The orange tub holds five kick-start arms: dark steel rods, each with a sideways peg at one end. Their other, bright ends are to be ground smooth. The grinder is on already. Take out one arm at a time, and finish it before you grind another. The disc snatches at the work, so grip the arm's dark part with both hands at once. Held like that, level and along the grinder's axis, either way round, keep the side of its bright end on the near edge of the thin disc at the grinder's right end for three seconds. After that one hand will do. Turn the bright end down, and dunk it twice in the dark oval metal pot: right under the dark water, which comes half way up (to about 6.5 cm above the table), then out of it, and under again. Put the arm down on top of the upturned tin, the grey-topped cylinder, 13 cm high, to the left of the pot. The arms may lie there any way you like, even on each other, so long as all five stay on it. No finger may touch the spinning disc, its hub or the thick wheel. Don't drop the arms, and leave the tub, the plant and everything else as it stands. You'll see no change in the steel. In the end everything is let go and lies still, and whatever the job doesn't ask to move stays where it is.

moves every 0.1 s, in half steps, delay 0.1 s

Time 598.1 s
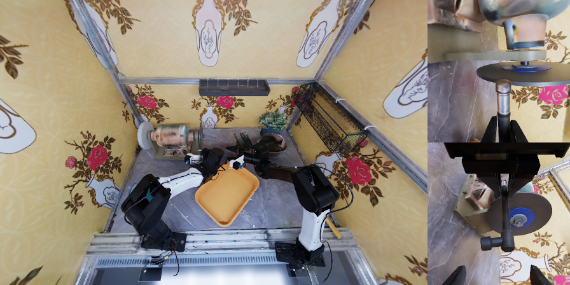C550 R519662365408513538504409542059 L490658367481539590502408540010

R462500508502504501500
R444500506502502501500
R439506502499500502500
R458512502
R479514504
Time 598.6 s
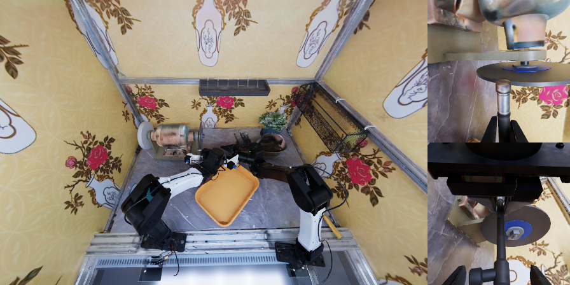C550 R510660365408511537504407538059 L490658367481539590502408540010

R491512505494502501500
R496512505
R496512502
R497514500493502499460
R497514500493500499460
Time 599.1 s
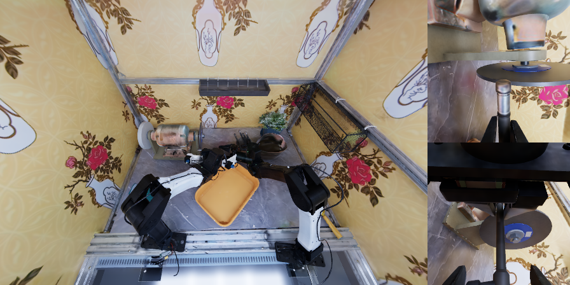C550 R509661365408512537504408538039 L490658367481538590501408539010

R497508500494500501461
R497506500497500500465 L500504497
R497506500497502500465 L500504497
R498504499497502500465
R499506507 L502502507
